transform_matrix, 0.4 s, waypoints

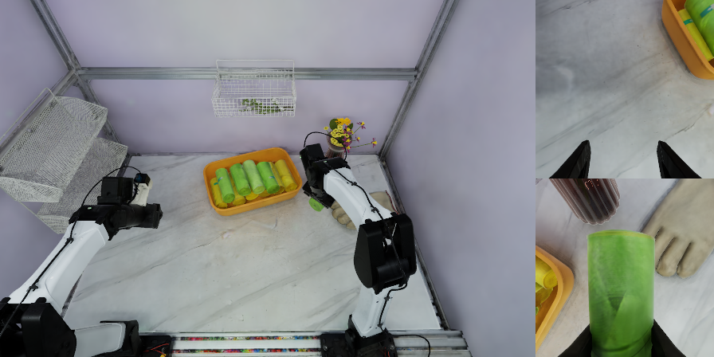R 412 -244 146, 36 -23 -90, -65 -76 -7, 41. L 338 293 167, 56 -5 -83, -9 -100 0, 58. Camera -114 -58 883, 63 -1 -77, -1 -100 0
right matrix: 0.668 -0.651 0.361 0.412 -0.614 -0.756 -0.227 -0.244 0.421 -0.070 -0.904 0.146; gripper: 0.041
left matrix: 0.824 -0.092 0.559 0.338 -0.078 -0.996 -0.048 0.293 0.561 -0.004 -0.828 0.167; gripper: 0.058

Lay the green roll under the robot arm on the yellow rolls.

right matrix: 0.830 -0.026 0.558 0.498 -0.071 -0.996 0.059 -0.179 0.554 -0.088 -0.828 0.160; gripper: 0.016
left matrix: 0.822 -0.085 0.563 0.337 -0.072 -0.996 -0.045 0.293 0.565 -0.004 -0.825 0.167; gripper: 0.057
